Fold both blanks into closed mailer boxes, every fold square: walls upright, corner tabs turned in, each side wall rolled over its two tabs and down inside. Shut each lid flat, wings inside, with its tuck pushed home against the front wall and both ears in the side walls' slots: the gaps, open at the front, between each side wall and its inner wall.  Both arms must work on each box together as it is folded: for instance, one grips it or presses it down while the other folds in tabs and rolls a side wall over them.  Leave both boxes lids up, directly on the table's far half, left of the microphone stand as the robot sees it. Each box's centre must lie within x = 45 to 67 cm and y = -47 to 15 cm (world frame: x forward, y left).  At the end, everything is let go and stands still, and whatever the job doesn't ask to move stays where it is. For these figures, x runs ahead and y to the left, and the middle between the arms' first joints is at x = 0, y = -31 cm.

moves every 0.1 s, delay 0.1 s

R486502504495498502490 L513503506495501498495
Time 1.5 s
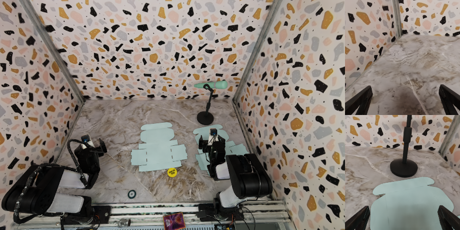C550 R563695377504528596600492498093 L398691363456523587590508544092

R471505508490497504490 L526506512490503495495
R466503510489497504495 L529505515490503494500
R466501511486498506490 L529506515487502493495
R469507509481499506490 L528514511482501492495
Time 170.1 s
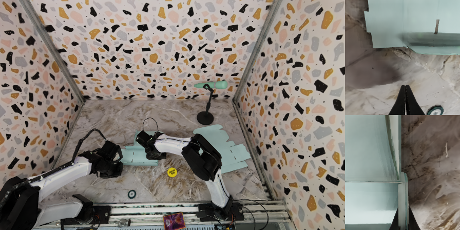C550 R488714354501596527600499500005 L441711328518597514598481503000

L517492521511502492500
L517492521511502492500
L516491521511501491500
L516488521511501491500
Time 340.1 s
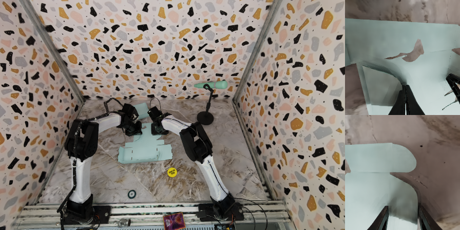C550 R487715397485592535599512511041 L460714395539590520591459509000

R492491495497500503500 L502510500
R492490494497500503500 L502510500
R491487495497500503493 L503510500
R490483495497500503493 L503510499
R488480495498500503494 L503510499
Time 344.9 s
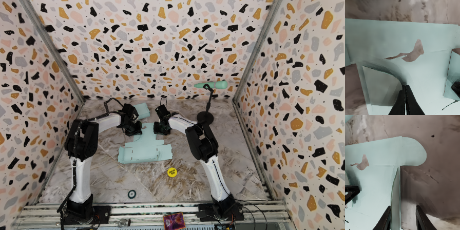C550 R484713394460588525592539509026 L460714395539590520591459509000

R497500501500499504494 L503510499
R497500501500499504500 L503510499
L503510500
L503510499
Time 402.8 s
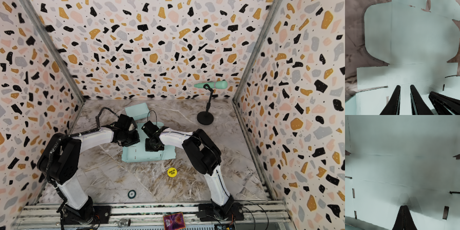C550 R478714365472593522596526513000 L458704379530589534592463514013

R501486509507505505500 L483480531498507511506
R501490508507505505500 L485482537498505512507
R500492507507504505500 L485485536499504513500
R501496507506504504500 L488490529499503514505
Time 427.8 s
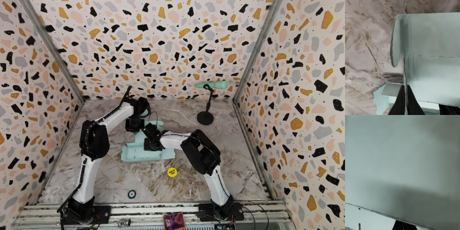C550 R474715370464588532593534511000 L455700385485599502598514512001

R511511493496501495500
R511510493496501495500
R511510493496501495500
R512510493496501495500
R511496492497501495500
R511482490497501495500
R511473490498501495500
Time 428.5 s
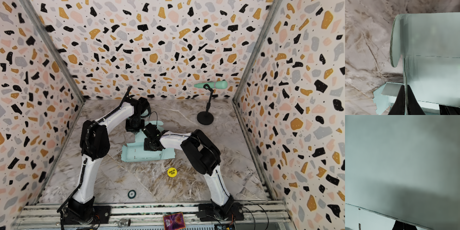C550 R474715369465588532594533511000 L455700384485599501598515512001

R511464491499501496500
R512446492501502500500 L498500503
R513428494504502503500 L498501504
R506429500506502506514 L499501504
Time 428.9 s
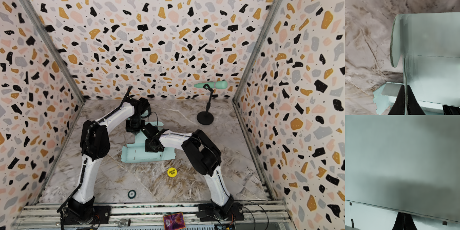C550 R480714364474593525596525509000 L455699383485599500598515512001

R503423510510502512506 L500501504
R505425515511502515500 L500501504
R513438525510501520504 L500501504
R522449533509500524508 L500501503
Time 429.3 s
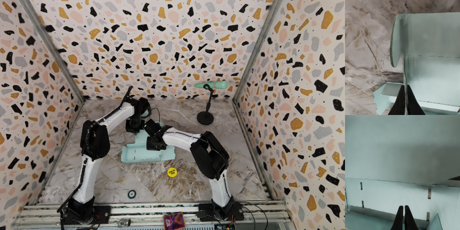C550 R483702365470591528595529508006 L455699384485599500598515510001

R517460530509498522500 L500501502
R512464531510496524509
R506460532513494528509
R507456535514493532513
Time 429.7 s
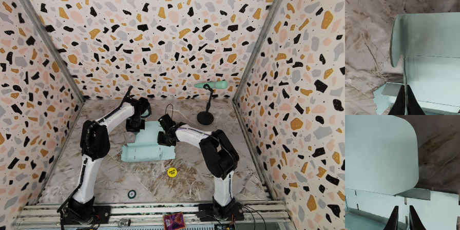C550 R494706371460588525591541503019 L455699385485599502598515510001

R511451539516495533509
R501446534517494528505
R490450530518492527500
R485456528519491526500
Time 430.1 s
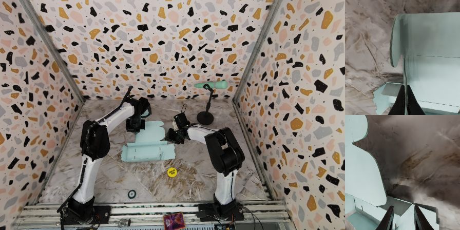C550 R501706379444578527582558502027 L455700385485599502598515510001

R486462523517492522500
R490471522515494521506
R490472522515494521506
R489470521515494521500
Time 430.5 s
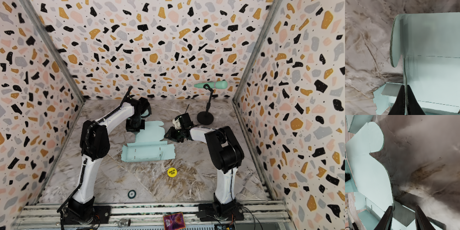C550 R500707382432568527572569507033 L455699385485599502598515510001

R490468521515495520500
R490465521515496519500
R491464520515496518500
R492465520515496517500
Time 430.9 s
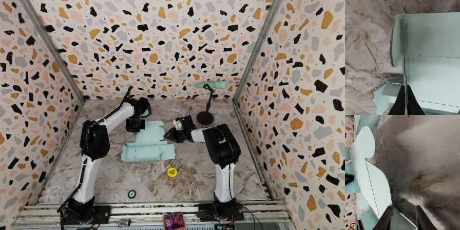C550 R498709384424559527563577510033 L455699385485599502598515510001

R494466519514496516500
R495464516514496513500
R496462514513497511500
R495461512513497509500
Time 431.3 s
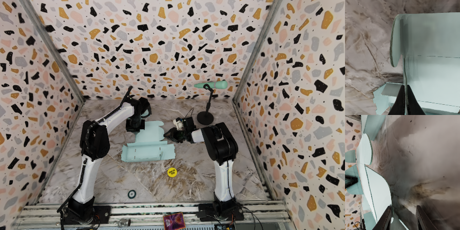C550 R498710386420553527558581512033 L455700385485599502598515511001

R496462511512498508500
R497464511511498507500
R497465510511498507500
R497466510511499506500
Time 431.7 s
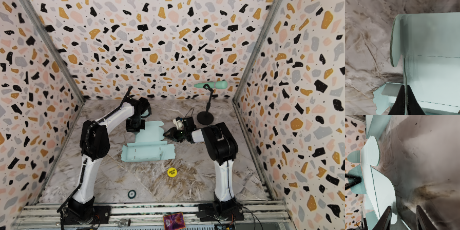C550 R498709387418551527555582514033 L455700384485599502598515511001

R497470509510499505500
R498474507508499504500
R499483504505500502500
R500493502
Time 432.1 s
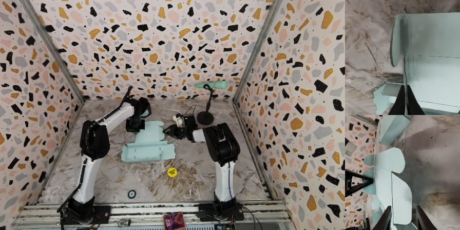C550 R497701389416544531551583522033 L455700384485599502598515511001

hold
R500503500
R500503500
R500503500
R500503500
R500503500
R500503500
R500503500
R500503500
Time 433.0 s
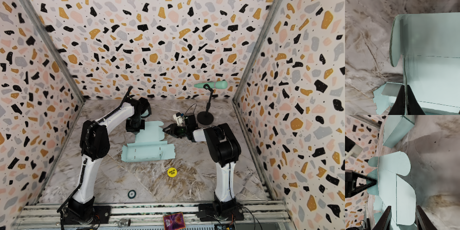C550 R497700389416544531551583522033 L455700384485599502598515511001

R500502500
R500502499
R500502499
R500502499
R500501498499500500511
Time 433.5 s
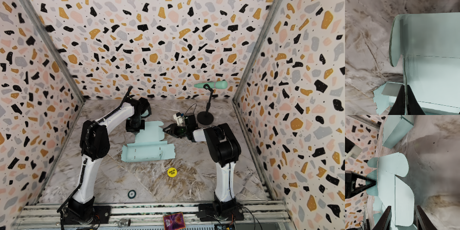C550 R497701390416544532552583522033 L455700384485599502598515511001

R499501496499501500511
R499501495499501500514
R500500494499502500508
R499498495
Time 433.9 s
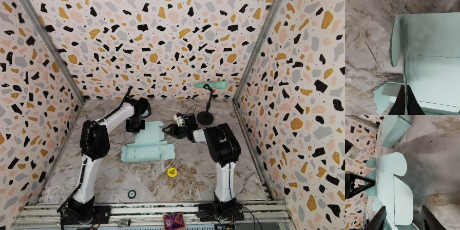C550 R498702389417545532553583519051 L455700384485599501598515511001

R498496497 L501499502
R493496499 L501499502
R489497500503499501500 L501499502
R485500500503499501500 L501499503
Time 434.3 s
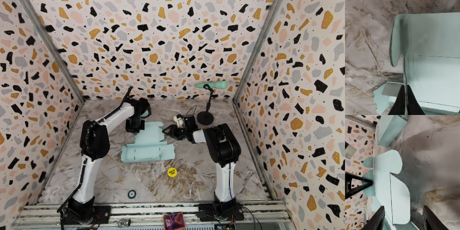C550 R497703388417546532553583518051 L455700383484599500598516511001

R484502501503499501500 L501499503
R485505503503500501500 L501499503
R487507505 L501499503
R489509506 L501499503
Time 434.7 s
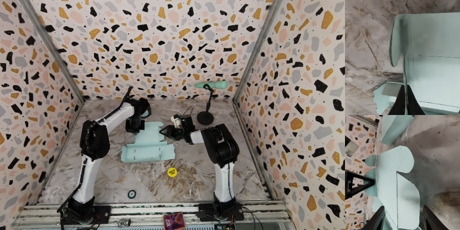C550 R493703387417545532553583519051 L455700383484599500598516511001

R492507506 L501499503
R494504506 L501499503
R494499506503500501491 L501499503
R494496505503500501491 L501499503
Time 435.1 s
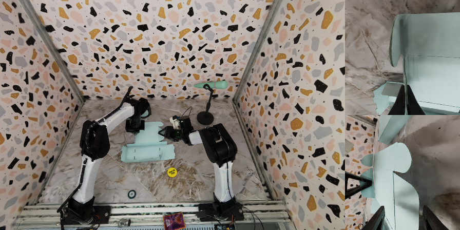C550 R492704387417546532553583518047 L455700383484599500598516511001

R494494504502500501485 L501499503
R494491504502500502489 L501499503
R495491504502500502478 L501499503
R495491504503499502483 L501500502
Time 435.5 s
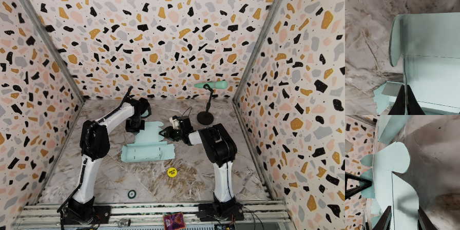C550 R491705387418546532553583517024 L455700384484599501598515510001

R494491504503499502492 L501500502
R494491503503499502500 L504501501
R494491503503499502500 L504501500
R494491503503498502500 L504500500
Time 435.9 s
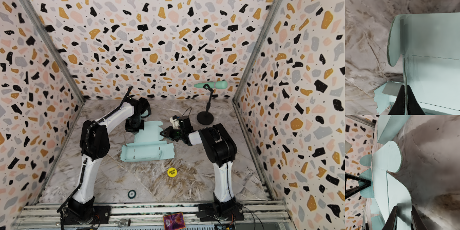C550 R492705387418547533554583517017 L454699384483599501598517510001

R494491503503498502492 L503500500
R494492502503498502492 L502500500
R494495500502498501486 L504501499
R496497499501499501491 L505500498
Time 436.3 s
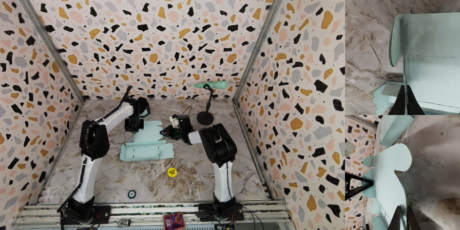C550 R490701388416543533551583521004 L453699385483599502598516512001

R499504498 L505500497
R502509498498501498500 L506500497
R502509498498501498500 L506500497
R502508498 L505500497
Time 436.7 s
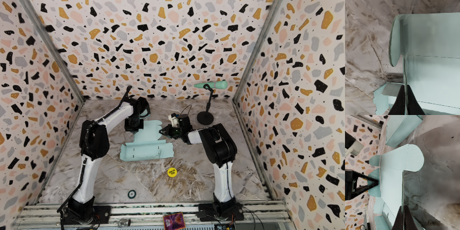C550 R489700388416543533551583522001 L453699385483598502598517513001

R502508498 L505500497
R502507498 L505500497
R502507498 L505500497
R502507498 L505500497
R502507498 L505500497
R502507498 L505500497
R502507498 L505500497
R502506498 L504500498
R501506498 L504500498
R502506498 L504500498
R502507498 L504500498
R501507498 L504501498
R502507498 L504500498
R502506498 L504500499
R501506498 L504500499
R502506498 L504501499
R502506498 L504501499
R501506498 L504501499
R502506498 L504501499499501498514
R501506498 L504501499499501498512
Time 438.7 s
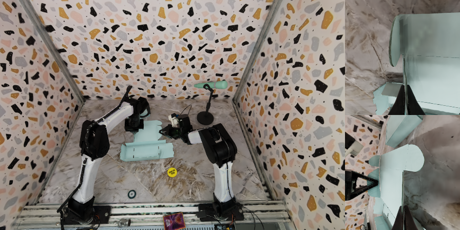C550 R489701388416543533551583522001 L453699385483599502598516512004

R501506498 L502501499500500499508
R502506499 L486501506501497503500
R502506499 L473500511503495507500
R502506498 L470500512503495508500
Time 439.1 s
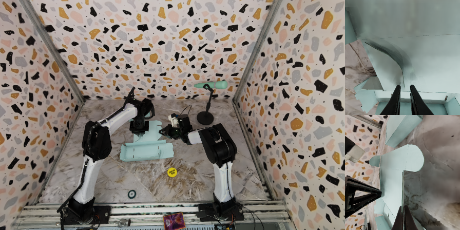C550 R489701388416543533551583521001 L461700382492600499599508508013

R502506499 L476500509503496508512
R503506499 L483500505503499508512
R503506499 L486500504502499507506
R503506499 L490501502501499505500
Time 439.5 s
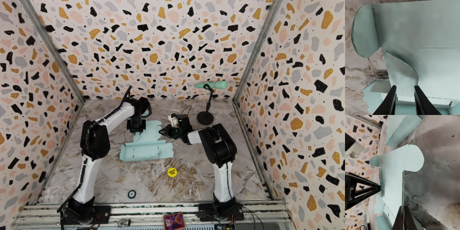C550 R489701388416543533551583521001 L458699384490599500599510510024

R503505498 L491500502501499505500
R503506498 L491500502501499505500
R502506498 L491500502501499505500
R502506498 L491501502501499504500
R501505498 L492480502504500504500
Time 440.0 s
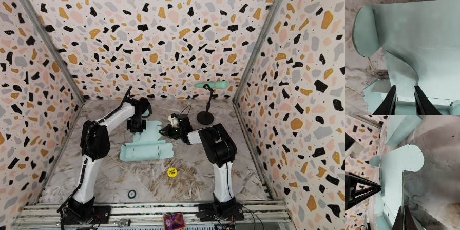C550 R489701388416543533551583521001 L458699384489599501599511510024

R501505498 L493460502507501504500
R501505498 L494454503511501505500
R501505498 L498455501512502502500
R501505498 L510472495508502496500
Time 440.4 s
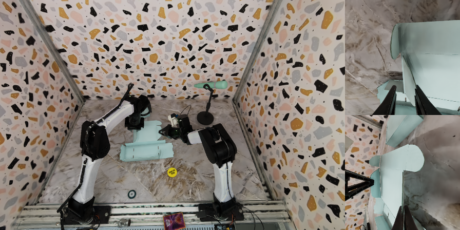C550 R489701388416543533551583523001 L451693387477597509597522511024

R501505498 L517486493505503492500
R501505498 L525483476505503488495
R501505498 L532474461507504484495
R501505498 L537469453511504481491
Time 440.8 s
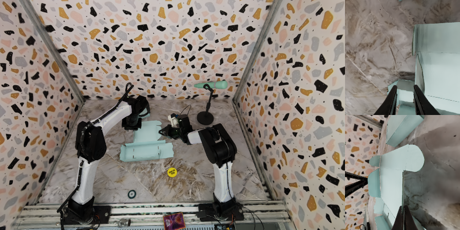C550 R489701388416543532551583523001 L448692381472596510596527512020

R501505498 L542468457515504479494
R501505499 L540484467514503477493
R502505499 L537500476511502477500
R502505499 L534511490508502475500
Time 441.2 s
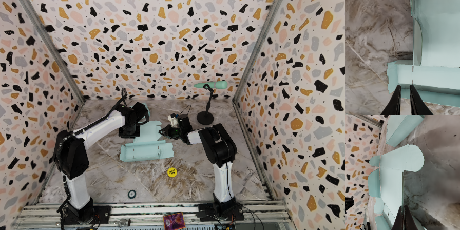C550 R489701388415543532551583523001 L451687367479595522598518512009

R501505499 L534512500506503473500
R501505499 L536506504506504470500
R501505499 L536501503506504469500
R501505499 L537496500506506468500
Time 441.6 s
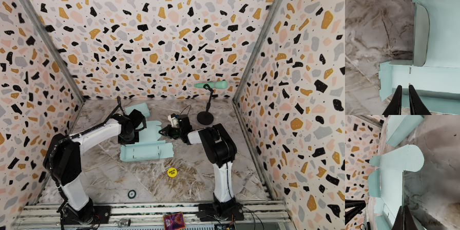C550 R489701388415543532551583523001 L450695366488596526598508517009

R501505499 L539494499506507468500
R501505499 L539494499506508468500
R502505499 L539494499506508469500
R502505499 L539494499506509469500
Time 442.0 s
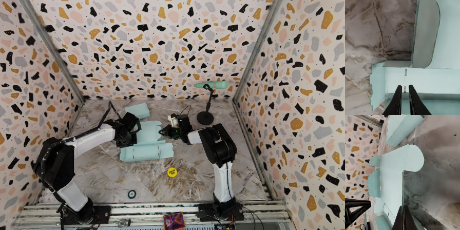C550 R489701388415543532551583523001 L451699365502596529598493519009

R501505499 L539492500507509469500
R501505499 L539491501508509468500
R501505500 L539489501508509468500
R502504500 L540488502509510468500
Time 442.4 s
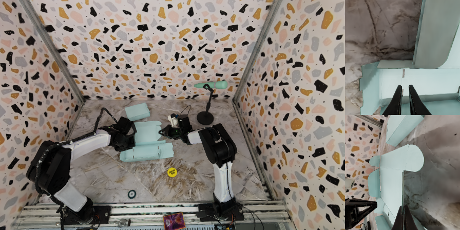C550 R489701387415543532550583523001 L450704364514594531596479520009

R502504500 L540486502509510468500
R501504500 L540485502510510468491
R501505500 L540483503510510468491
R501504500 L540479504510510472500
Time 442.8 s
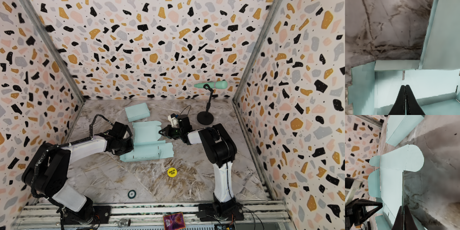C550 R489701387415543532550583523001 L451709362527590534591465521000

R502504500 L539475505509511477500
R502504500 L538472506509511480500
R502504500 L535472504507511482500
R501504500 L534485501506511483500
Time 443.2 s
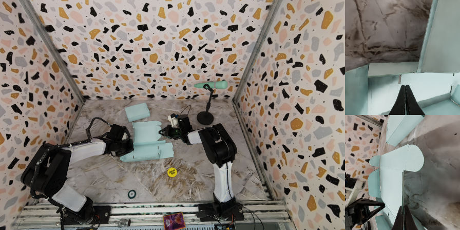C550 R489701387415543532550583523001 L452709364532587537589459519000

R501504500 L533495499505511484500
R502505500 L533498498505511484500
R502504500 L532499498504511484500
R502504500 L533496499505511484500
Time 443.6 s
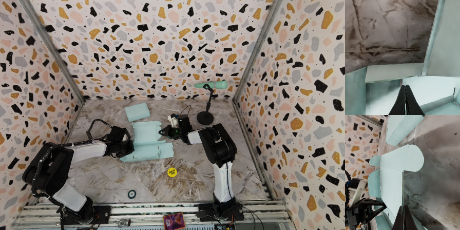C550 R489701387415543532550583523001 L452713363533587537589458519000

R501504500 L534490501505511484500
R502504500 L533487500504511485500
R502504500 L532492498503511486500
R502504500 L531495496502511486500
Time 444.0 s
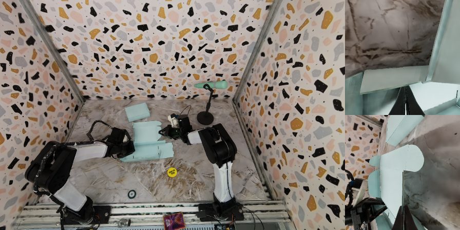C550 R489701387415543532550583522001 L453714365534585540588456518000

R501504500 L531498495502511486500
R501504500 L530498493501511487500
R501504500 L528501491500511488500
R502504501 L526504488499511488500
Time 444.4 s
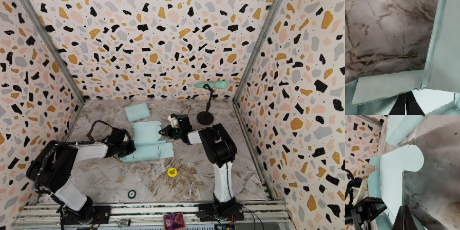C550 R489701387415543532550583522001 L454714366536583543587454516000

R502504501 L524507487498511489500
R502504501 L524509485497511489500
R501504500 L523509484496511490500
R501504500 L522509482495510491500
